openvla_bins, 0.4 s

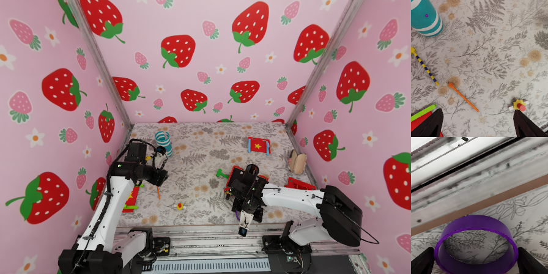R 189 367 802, -1 66 75, -92 -30 24, 90. L -209 163 753, 23 24 94, 88 36 -31, 76. Camera 863, 1 -67 -74

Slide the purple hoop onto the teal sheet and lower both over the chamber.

128 129 129 128 128 129 179 128 128 128 128 128 128 203
